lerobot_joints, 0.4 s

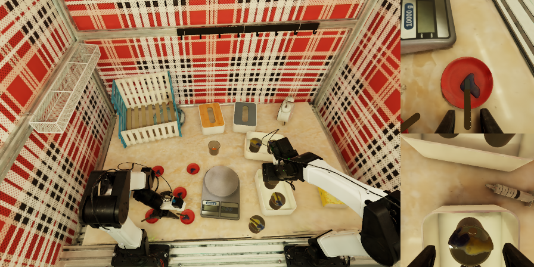R joints 24 80 50 -40 8 19, 285 -204 91, 37 2 -93, 4 -100 0, 71. L joints 0 93 31 -44 43 111, 150 188 15, -19 -69 -70, -97 26 1, 25. Camera -128 67 885, 62 3 -79, 1 -100 -3
{"right_j1.pos": 23.6, "right_j2.pos": 79.5, "right_j3.pos": 49.8, "right_j4.pos": -39.9, "right_j5.pos": 7.8, "right_j6.pos": 19.2, "right_grip.pos": 82, "left_j1.pos": 0.3, "left_j2.pos": 93.3, "left_j3.pos": 31.4, "left_j4.pos": -44.2, "left_j5.pos": 43.2, "left_j6.pos": 111.5, "left_grip.pos": 29}

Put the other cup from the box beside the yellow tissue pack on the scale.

{"right_j1.pos": 23.6, "right_j2.pos": 82.4, "right_j3.pos": 42.3, "right_j4.pos": -29.7, "right_j5.pos": 7.5, "right_j6.pos": 19.4, "right_grip.pos": 83, "left_j1.pos": 0.3, "left_j2.pos": 93.3, "left_j3.pos": 31.4, "left_j4.pos": -44.2, "left_j5.pos": 43.2, "left_j6.pos": 111.5, "left_grip.pos": 30}
